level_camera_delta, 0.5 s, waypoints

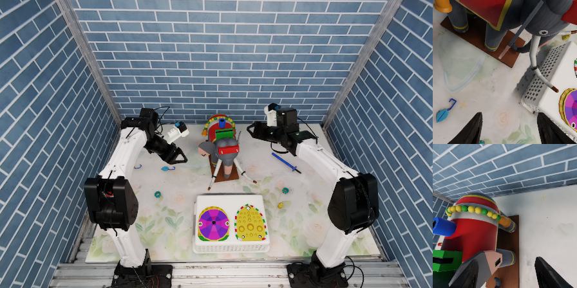R 174 655 625, -49 54 68, 85 48 23, 62. L -132 676 499, 60 79 14, 58 -30 -76, 62. Camera 882, 1 77 64, 100 -1 0

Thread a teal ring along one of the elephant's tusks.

R461489473453572519500 L421592464418406514501
